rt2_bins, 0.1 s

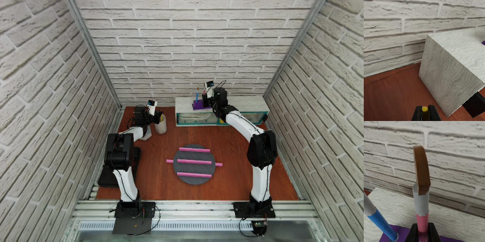R 589 -77 259, 88 34 -32, 36 -93 0, 8. L 541 210 155, 80 -53 -29, -50 -85 17, 8. Camera -117 65 879, 63 0 -78, 0 -100 0

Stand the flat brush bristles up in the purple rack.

0 128 128 125 128 128 128 255 130 128 139 128 128 128 255
